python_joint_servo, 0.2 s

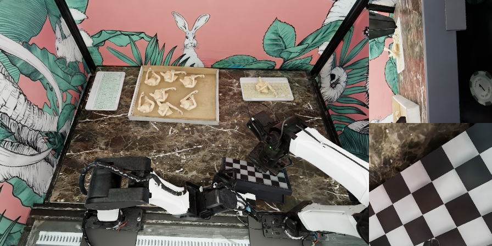R joints 33 75 55 -70 0 75, 168 -194 111, -1 0 -100, -68 -74 1, 0. L joints -84 105 42 31 -43 59, 146 -101 83, 72 -56 -41, -42 12 -90, 40. Camera -119 46 831, 54 3 -84, 5 -100 -1
right.servo_j([0.584, 1.308, 0.954, -1.224, 0.002, 1.302])
right.gripper.move(0.000)
left.servo_j([-1.461, 1.828, 0.730, 0.534, -0.743, 1.031])
left.gripper.move(0.040)

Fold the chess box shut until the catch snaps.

right.servo_j([0.601, 1.291, 0.937, -1.213, 0.005, 1.325])
left.servo_j([-1.464, 1.800, 0.773, 0.451, -0.682, 0.928])
